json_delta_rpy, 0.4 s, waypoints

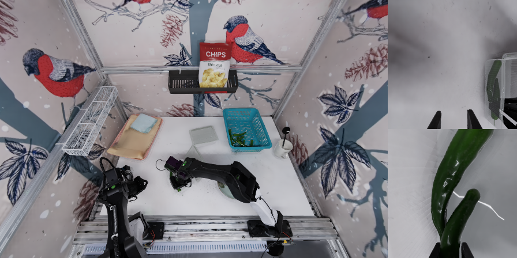R 210 150 18, -4 30 -95, 46 -84 -28, 17. L 196 316 89, 50 -29 -82, 35 -80 49, 26. Camera -107 60 898, 64 -1 -77, -2 -100 0

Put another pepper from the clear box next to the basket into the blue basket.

{"right": {"position": {"x": -0.1, "y": -7.3, "z": 34.7}, "rotation": {"roll": -1.1, "pitch": 0.5, "yaw": 0.1}, "grip": 0.16}, "left": {"position": {"x": 0.1, "y": 0.1, "z": 0.1}}}
